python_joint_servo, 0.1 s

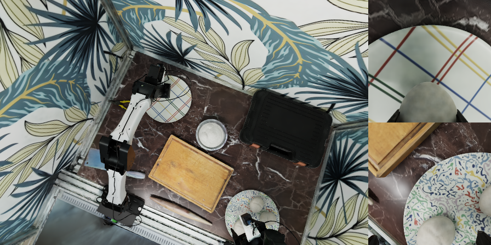R joints 20 50 40 -64 -12 -24, 148 -210 111, 17 31 -94, 72 -69 -9, 90. L joints 6 138 120 -50 5 -14, 556 351 53, 37 -5 -93, 29 -94 17, 49. Camera 331 141 909, 14 6 -99, 42 -91 0
right.servo_j([0.347, 0.873, 0.703, -1.117, -0.211, -0.420])
right.gripper.move(0.090)
left.servo_j([0.106, 2.407, 2.096, -0.873, 0.082, -0.249])
left.gripper.move(0.049)

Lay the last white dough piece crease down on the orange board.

right.servo_j([0.308, 0.865, 0.695, -1.004, -0.344, -0.494])
right.gripper.move(0.091)
left.servo_j([0.097, 2.216, 1.935, -0.857, 0.252, -0.284])
left.gripper.move(0.041)
